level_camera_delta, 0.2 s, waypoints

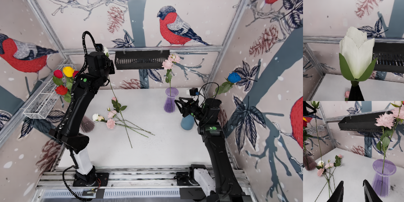R 137 523 437, -62 14 77, 78 15 60, 34. L -265 393 612, -17 23 96, 99 6 16, 0. Camera 871, -2 77 64, 100 2 0

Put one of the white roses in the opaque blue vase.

R469442513525463508506 L558461474512541491500
